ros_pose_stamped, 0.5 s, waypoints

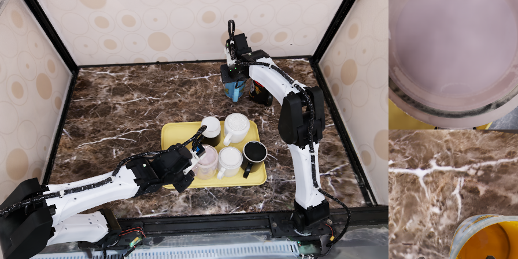R 557 -128 110, 55 13 -83, 16 -99 -4, 45. L 171 47 77, 33 -45 -83, -81 -59 -1, 17. Camera -111 33 837, 51 -1 -86, -5 -100 -2
right_pose: {position: {x: 0.5568, y: -0.1279, z: 0.1098}, orientation: {x: -0.953, y: -0.070, z: -0.292, w: 0.044}}
right_gripper: {position: 0.0454}
left_pose: {position: {x: 0.1709, y: 0.0466, z: 0.0767}, orientation: {x: 0.851, y: -0.436, z: 0.261, w: 0.129}}
left_gripper: {position: 0.0173}

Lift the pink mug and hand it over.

right_pose: {position: {x: 0.5423, y: -0.1220, z: 0.1681}, orientation: {x: -0.943, y: -0.072, z: -0.321, w: 0.057}}
right_gripper: {position: 0.0462}
left_pose: {position: {x: 0.1691, y: 0.0457, z: 0.1079}, orientation: {x: 0.852, y: -0.433, z: 0.263, w: 0.134}}
left_gripper: {position: 0.0000}
